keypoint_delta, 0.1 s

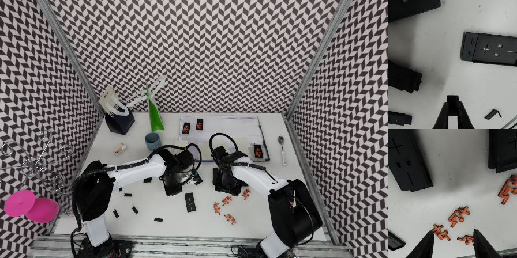R 126 820 329, 1 100 -2, 96 -2 -28, 46. L -104 826 340, -2 100 0, 30 0 -95, 12. Camera 881, -1 77 64, 100 2 0

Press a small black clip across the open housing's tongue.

R547504503504498510490500497 L539499496497501508504501495
